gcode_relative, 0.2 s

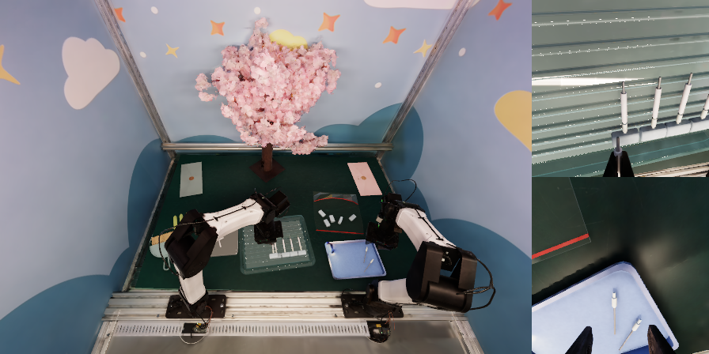R 203 -359 61, -3 1 -100, -43 -90 1, 46. L 210 40 66, -10 -19 -98, 9 -98 18, 4. Camera -128 66 883, 63 0 -77, 0 -100 0

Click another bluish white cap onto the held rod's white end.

T1 G91 G1 X0.2 Y-0.6 Z-13.1 A-0.4 B-0.2 C-0.3 S46.7
T2 G91 G1 X0.5 Y-1.3 Z-11.8 A0.6 B0.1 C0.0 S1.2
